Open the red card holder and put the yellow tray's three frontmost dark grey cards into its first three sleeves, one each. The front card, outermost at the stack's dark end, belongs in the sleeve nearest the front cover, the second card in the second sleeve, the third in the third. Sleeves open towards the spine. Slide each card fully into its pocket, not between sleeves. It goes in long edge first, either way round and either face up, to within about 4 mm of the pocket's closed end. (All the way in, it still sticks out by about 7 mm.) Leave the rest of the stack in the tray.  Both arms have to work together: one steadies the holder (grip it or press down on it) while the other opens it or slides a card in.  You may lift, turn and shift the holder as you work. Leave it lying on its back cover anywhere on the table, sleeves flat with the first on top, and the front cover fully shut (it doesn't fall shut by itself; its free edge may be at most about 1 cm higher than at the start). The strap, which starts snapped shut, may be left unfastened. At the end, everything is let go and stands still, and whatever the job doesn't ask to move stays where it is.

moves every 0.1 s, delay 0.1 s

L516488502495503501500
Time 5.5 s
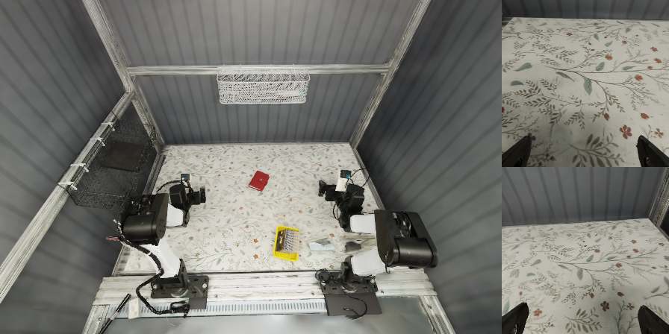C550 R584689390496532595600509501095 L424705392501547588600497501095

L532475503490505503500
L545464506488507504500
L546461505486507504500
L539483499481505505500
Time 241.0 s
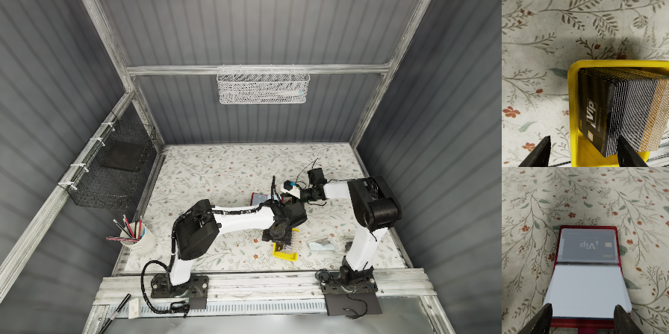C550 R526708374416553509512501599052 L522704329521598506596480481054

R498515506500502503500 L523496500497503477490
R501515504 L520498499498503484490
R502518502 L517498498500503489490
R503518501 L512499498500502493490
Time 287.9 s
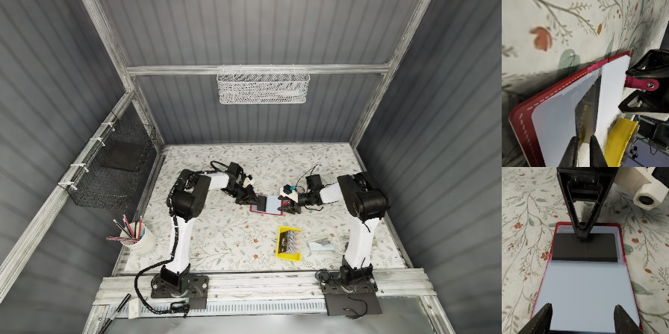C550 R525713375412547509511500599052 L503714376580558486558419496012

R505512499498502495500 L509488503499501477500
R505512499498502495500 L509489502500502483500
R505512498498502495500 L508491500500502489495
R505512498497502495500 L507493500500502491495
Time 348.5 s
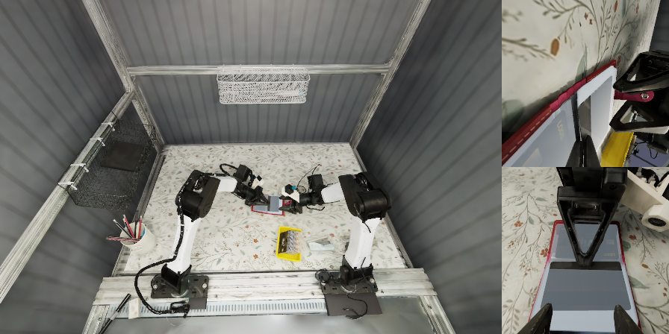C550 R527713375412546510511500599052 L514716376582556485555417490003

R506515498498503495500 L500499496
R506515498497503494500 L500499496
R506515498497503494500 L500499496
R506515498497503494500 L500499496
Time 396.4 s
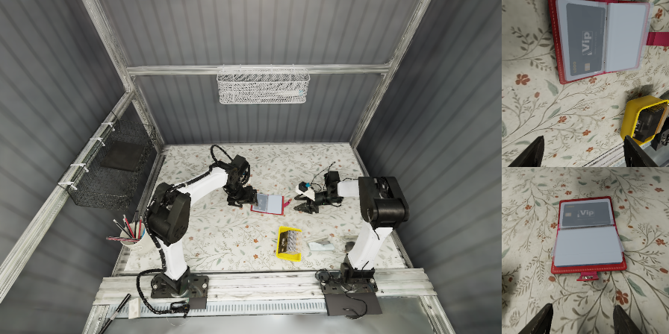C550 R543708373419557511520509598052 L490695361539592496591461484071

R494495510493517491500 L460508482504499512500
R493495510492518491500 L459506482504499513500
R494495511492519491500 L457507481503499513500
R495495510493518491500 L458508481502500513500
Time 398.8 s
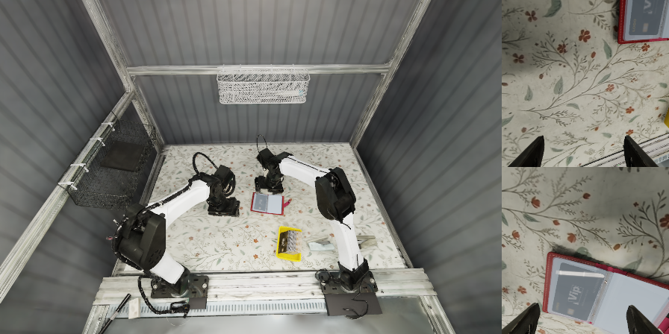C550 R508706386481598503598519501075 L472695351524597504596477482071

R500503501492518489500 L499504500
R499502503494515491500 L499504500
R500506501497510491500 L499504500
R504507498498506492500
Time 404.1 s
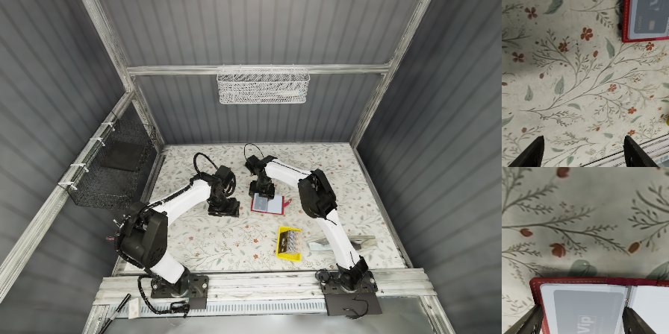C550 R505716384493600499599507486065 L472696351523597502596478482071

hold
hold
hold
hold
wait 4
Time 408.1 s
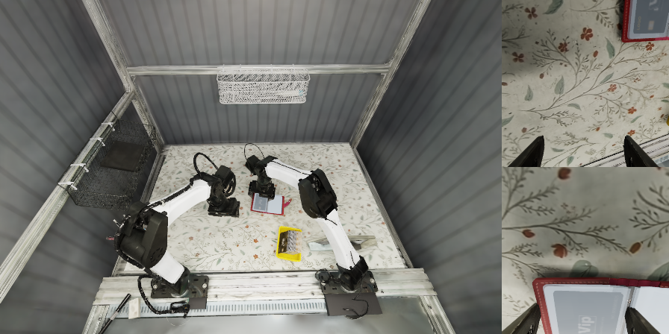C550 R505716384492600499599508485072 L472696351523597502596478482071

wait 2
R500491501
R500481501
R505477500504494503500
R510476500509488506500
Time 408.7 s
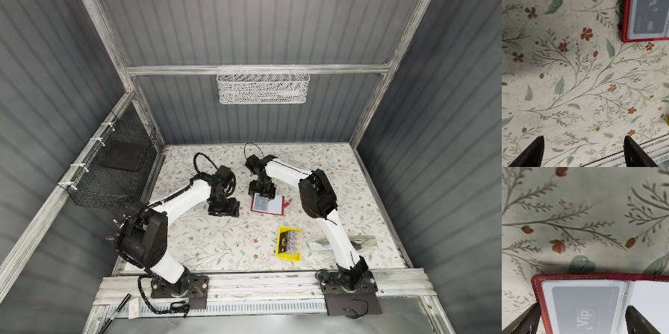C550 R505715383493600498599507486073 L472696351523597502596478482071

R515476499513482508500
R512468505517479512500
R509468512520477514495
R506471514521476515495
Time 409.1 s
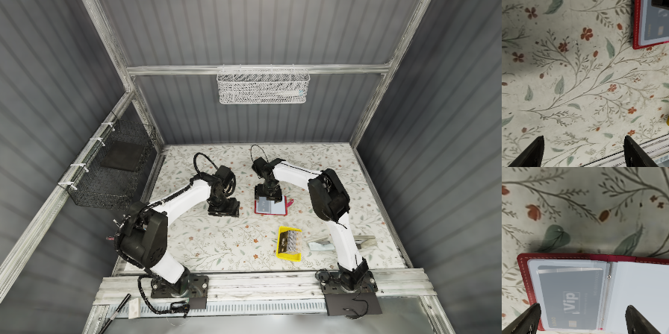C550 R514712378490599502599510502071 L472696351523597502596478482071

R502474513521475515495
R500475512521474515500
R498475512521474515500
R498475512522474516500
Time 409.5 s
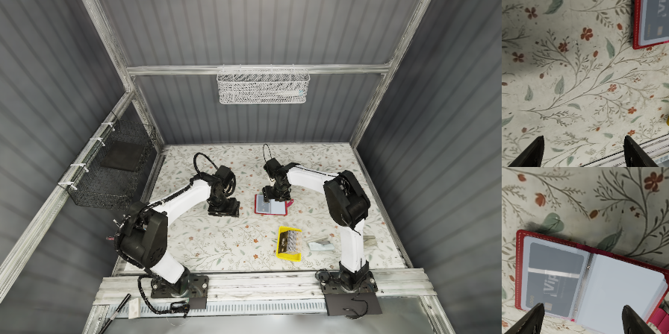C550 R520710377478597511595518527066 L472696351523597502596478482071

R497476513521476515500 L514500494501500501500
R496477513520478514500 L528501489502500503500
R494477513519480513500 L539502484502500504500
R491478512516484511500 L531501490502499503500
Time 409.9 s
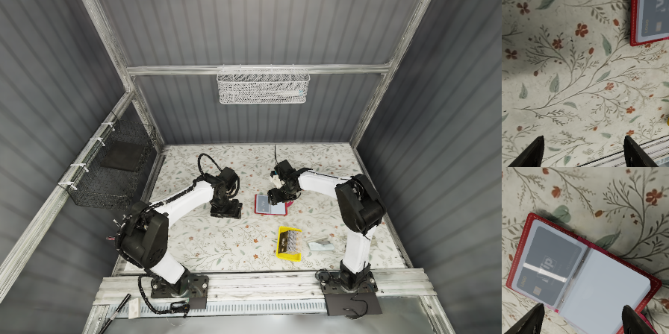C550 R523709377469594516588522543066 L478696347520598501596481479071

R492478511515485511495 L529501494503496503500
R494479511515484512495 L532501494504495503500
R498480508516483512500 L539501490504496504500
R496480509514486511500 L531501492504497502500
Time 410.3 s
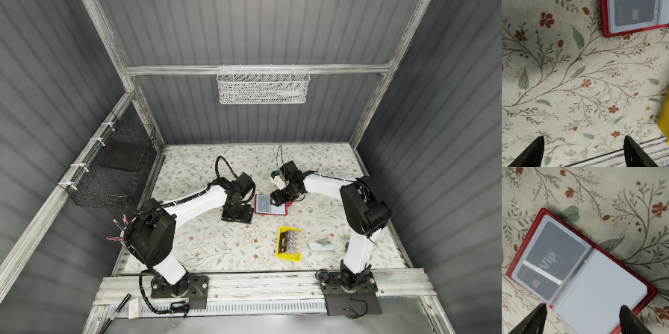C550 R525709376462591518581524554062 L488697343515599503597486479071

R494479509515486511500 L529501493504496503500
R493479509516484511500 L531501492504496504500
R497480507517483512500 L539501489504497505500
R496479508515486510500 L529501489503498503500
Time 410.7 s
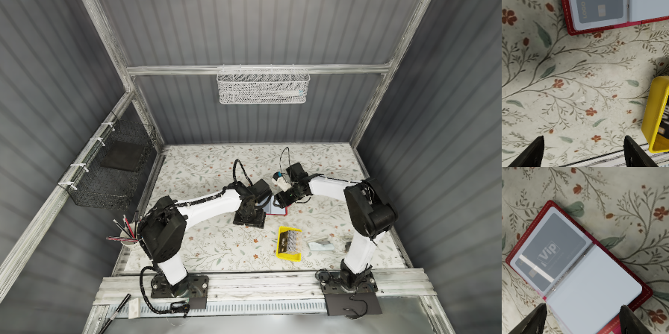C550 R527709376454587518572524565062 L502698339512599507597489478071

R495479509516486511500 L525502489502497504500
R494479509517484511500 L526502488503496505500
R496481507517483512500 L535502486503497506500
R495480508515486510500 L526502486502498505500
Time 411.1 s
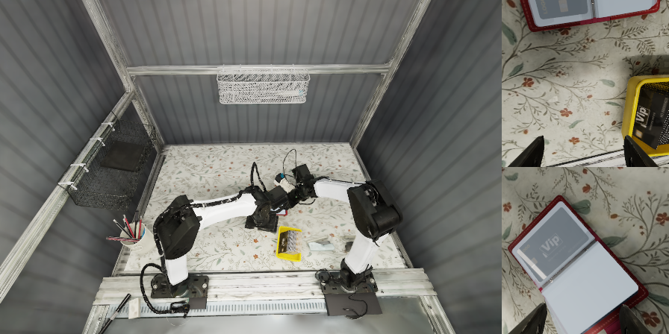C550 R529709375449584519565524572062 L511698337509599509597493479071

R494479507516485511495 L523502486502498505500
R493479507516485511495 L520502488502497506500
R495480506515485511500 L523502489503497506500
R495480507515487510500 L521503486503498506500
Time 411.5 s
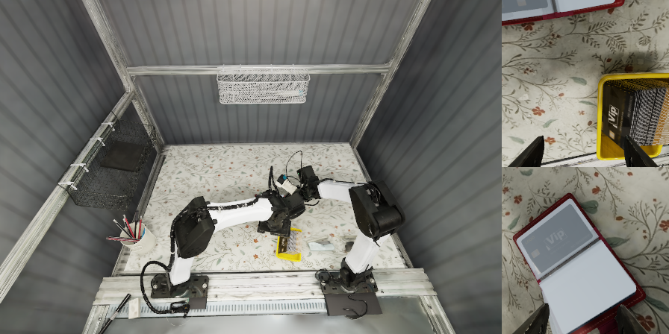C550 R530709375442580518556522580057 L521698333507599510598496480071

R493480507514488509500 L512503488502498506500
R496482504516485510500 L502502494501498505500
R499482503518481512500 L497502498501498504500
R499483504516484511500 L495502499501499503500
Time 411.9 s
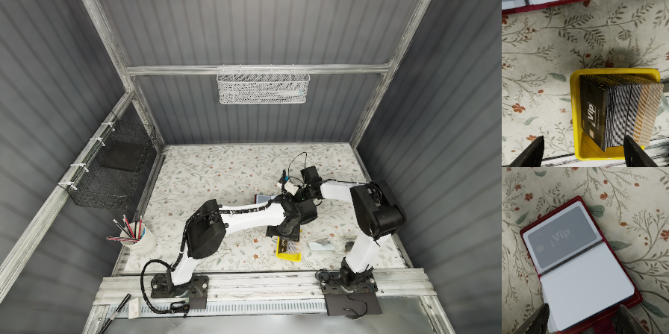C550 R531709375437576517547519586057 L525699331504599511598498480071

R498483503516482511500 L496501499
R497485502516481511500 L497501499
R498487500515481511500 L497501499
R500491499514482511495 L497501499
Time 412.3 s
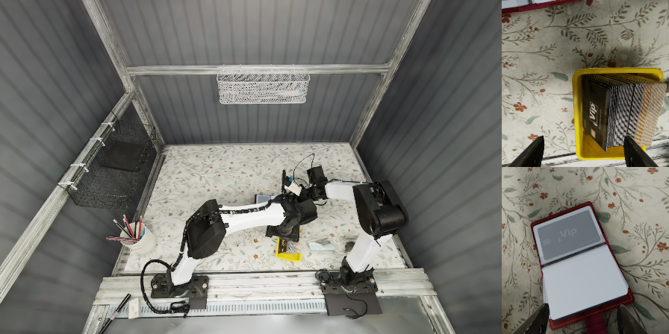C550 R533707375430569516534512593057 L525699331503599511598499480071

R499492498514481511495 L497501499
R499492497514481511500 L497501499
R497491497511485509500 L497501499
R495489500509489508500 L498501498
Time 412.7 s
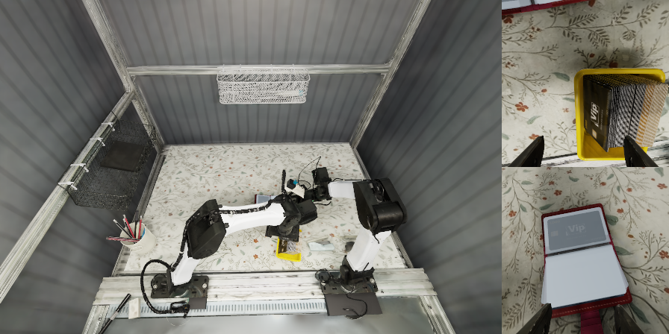C550 R535708374424564512521506598053 L524699331502599512598500481071

R493487502507493507500 L499501498
R494488503505495506500 L499501498
R495489504504496506500 L499502498
R495489504504497505500 L499501498
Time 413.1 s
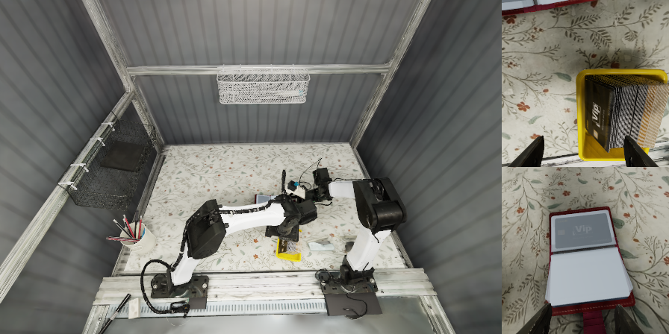C550 R535708373423563510517504598053 L524699331502599512598500481071

R495489505504497505500 L499501498
R495489505504497505500 L499501498
R495489505504497505500 L500501498
R495489505504497505500 L499501498
R495489505504497505500 L499501498
R495489505504497505500 L499501498
R496491504504498505500 L499502498
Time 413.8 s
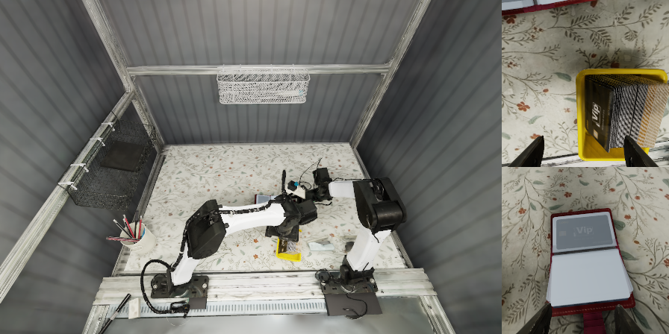C550 R535707374422562510516503599053 L524699331502599512598500481071

R496492503503498504500 L499501498
R497493503503498504500 L499501498
R497493503503498504500 L499501499
R497493503503498504500
R497493504503499504500 L499501499
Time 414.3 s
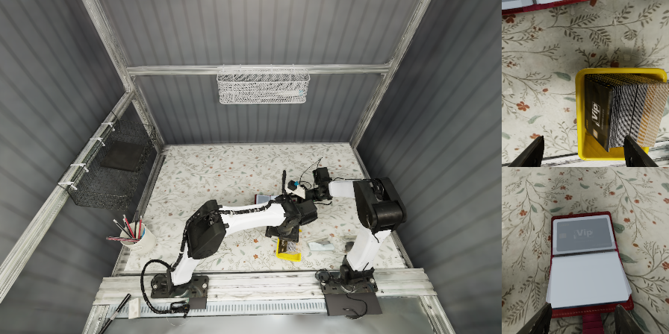C550 R534707374422561510515503599053 L524699331502599512598500481071

R497493504502499504500
R497494504502499503500
R497494504502499503500
R498494504502499503500
R498494504502499503500
R498494504502499503500
R497494504502499503500
R497494504502499503500 L499504499
R498494503502499503500 L499506498
R498495502502499503500 L500508497
R498495502502499503500 L502507498
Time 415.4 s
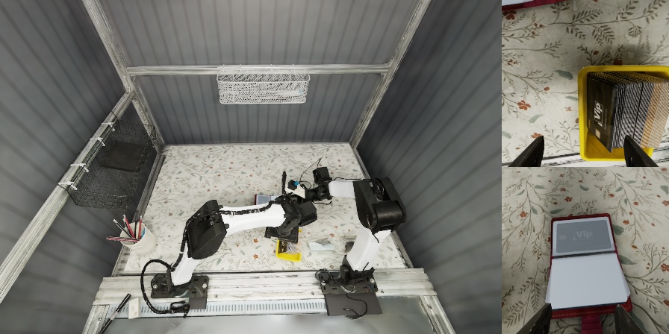C550 R534706374421561510515503599053 L523700330500599511598502481071

R498496502502499503500 L504507499
R498496502502499503500 L504508499
R498496502502499502500 L504508499
R498496502502499502500 L505508499
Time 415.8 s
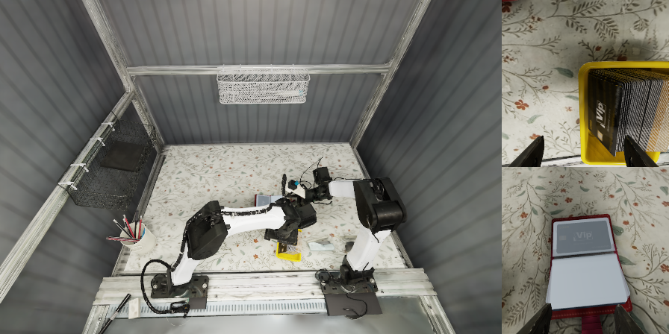C550 R534706374421561510515503599053 L522703329500599511598502480071

R498496502502499502500 L505505500
R498496502502499502500 L505503501
R498496502502499502500 L504503502
R498496502502499502500 L504502502
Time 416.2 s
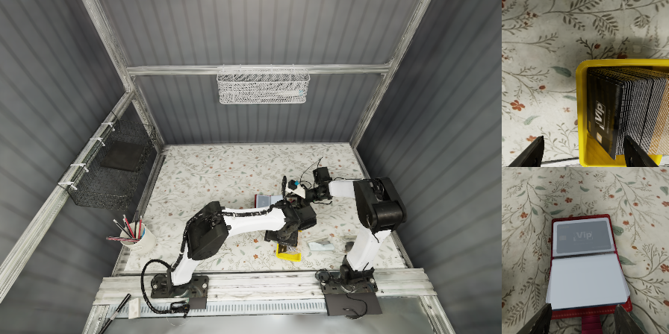C550 R534706374421560510515503599053 L523703328501599511598502481071

R498496503502499502500 L503502502
R499497503 L503502502
R499498502 L503502502
R500499502 L503502502
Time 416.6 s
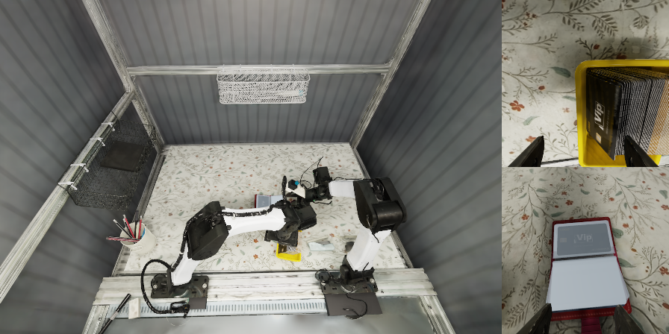C550 R534705374420559510514502599053 L523703328501599512598501481071

L503502502
L503502502
L502502501
L501502501
hold
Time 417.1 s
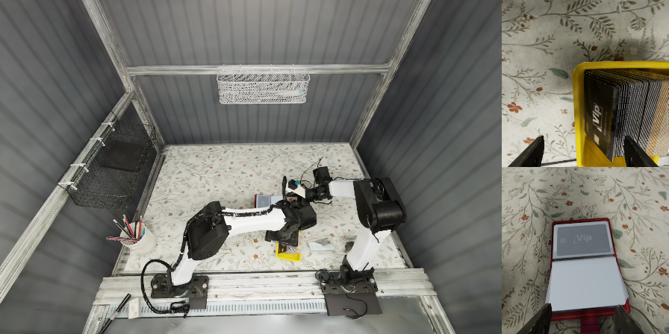C550 R534705374420559510514502599053 L524704329502599512598501481071

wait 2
L500502501
L499502501
L499503501
L499503501
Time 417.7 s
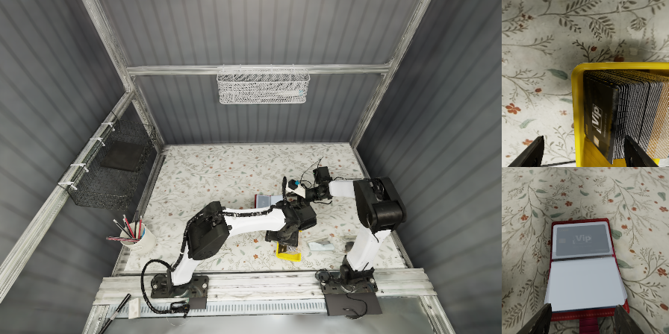C550 R534705375420559510514502599053 L524704329502599512598501481071

L499502501
L499502501
L499502501
L500502501
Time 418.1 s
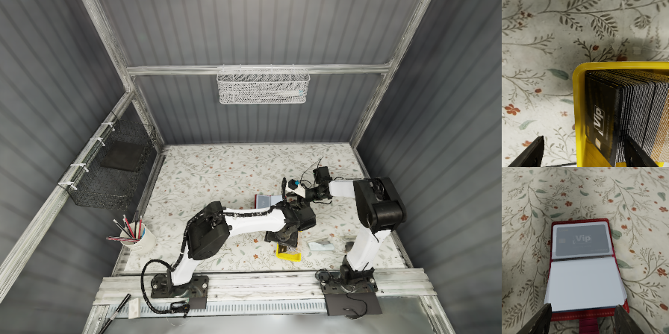C550 R534705375420559510514502599053 L523705328501599512598501481071

hold
hold
hold
hold
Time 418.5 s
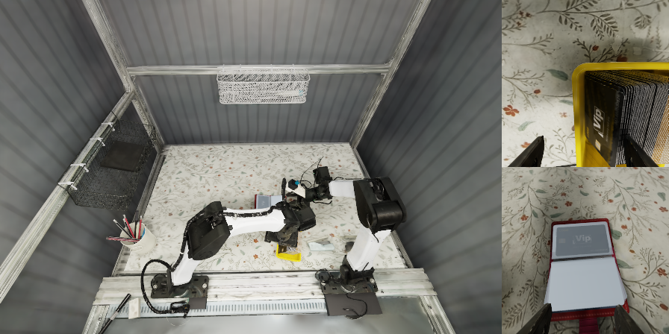C550 R534705375420559510514502599053 L524706328502599512598501481071

hold
L499500500500500500495
L499500500500500500495
L500500500500501500490
L500499500500501500492
hold
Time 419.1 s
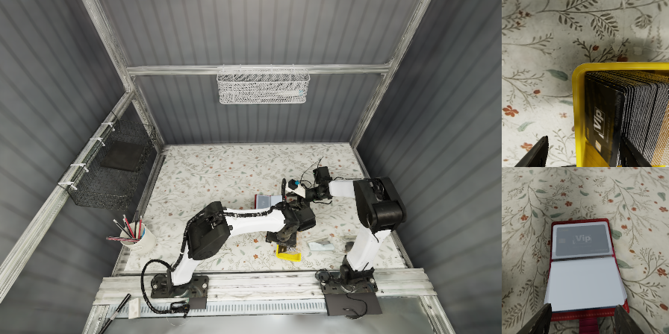C550 R534705375420559510514502599053 L523706328502599512598501481060

hold
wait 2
L500499500500500500495
L500499500500500500495
L500499500500500500493
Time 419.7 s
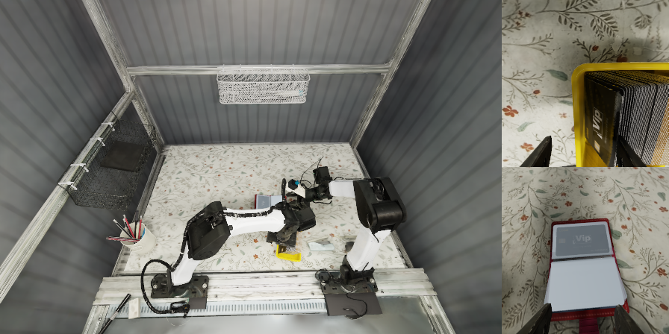C550 R534705375420559510514502599053 L523706328502599512598501481055

L500499500500500500495
hold
hold
hold
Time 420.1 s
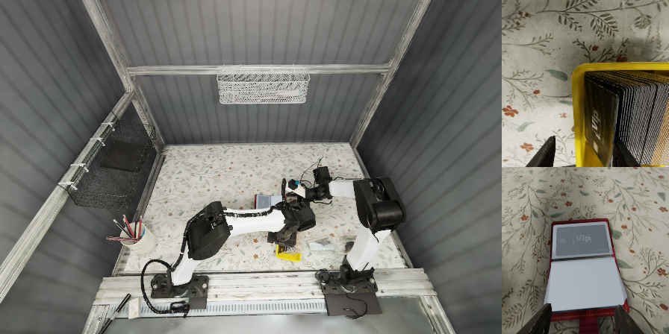C550 R534705375420559510514502599053 L523706328502599512598501481051

hold
L500499500500500501495
L500499500500500500495
L500499500500500500493
L500499501500500500495
hold
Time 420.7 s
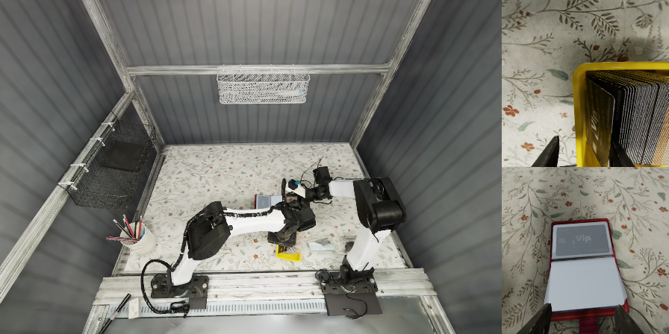C550 R534705375420559510514502599053 L523706328501599512598501481042

hold
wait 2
L501499500500500500495
L501499500500500500495
L501499500500500500493
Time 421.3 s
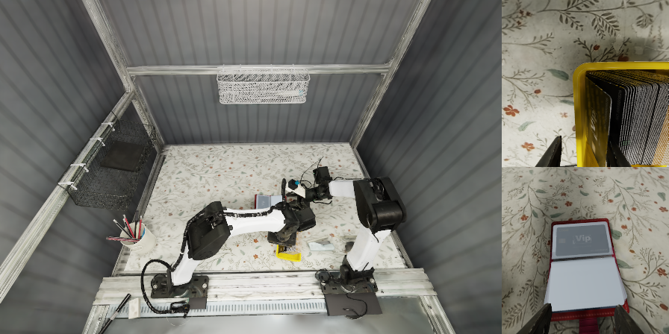C550 R534705375420559510514502599053 L523706328501599512598501481037

L501499500500500500495
hold
L502499501
L502499501
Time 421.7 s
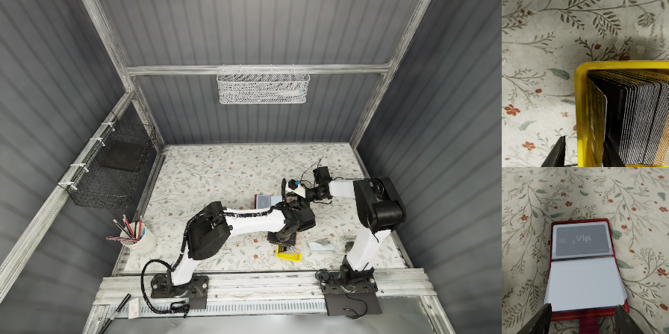C550 R534705375420559510514502599053 L523706328501599512598501481033

L502499501
hold
hold
hold
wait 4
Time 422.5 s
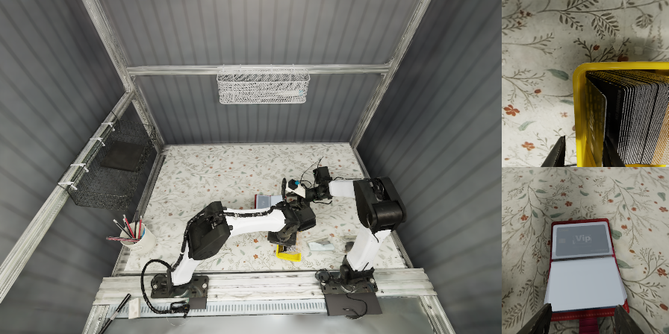C550 R534705375420559510514502599053 L523706328501599512598501481033

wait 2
L500499500500500500495
L500498500500500500495
L500497500500500500490
L500497500500500500490
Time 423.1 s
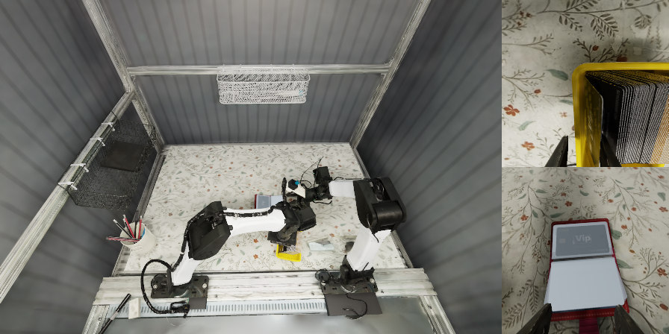C550 R534705375420559510514502599053 L524705328501599512598501481024

L500497500500500500490
L499498500500500500490
L499499499500500500492
L499499499500500500494
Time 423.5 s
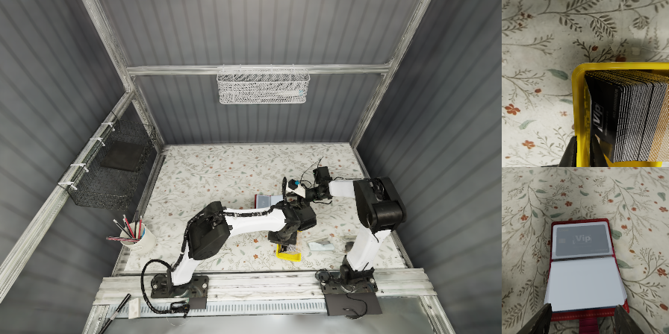C550 R534705375420559510514502599053 L524705329501599512598501481007

hold
hold
hold
hold
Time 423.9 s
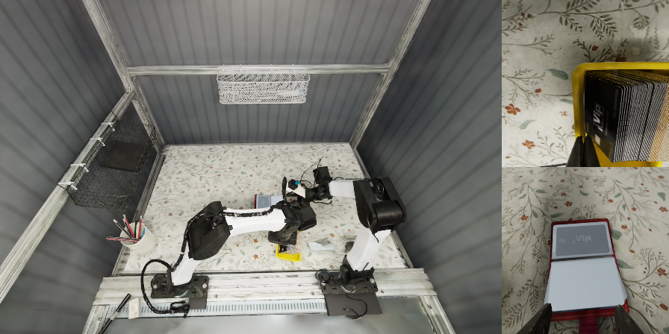C550 R534705375420559510514502599053 L524705328501599512598501481003

hold
L499499500500500500496
hold
hold
hold
